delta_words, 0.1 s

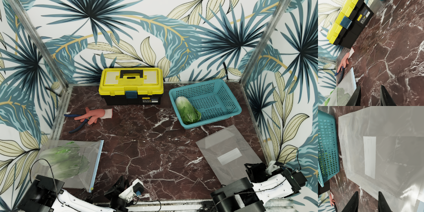R 407 889 263, -19 74 65, 32 67 -67, 28. L -141 849 199, 8 40 91, 61 70 -36, 27. Camera 996, 0 83 56, 100 -1 0

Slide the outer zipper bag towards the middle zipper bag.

R right 4 down 8 near 25 tipaway 4 ccw 2 open 1 L tipaway 0 open 1
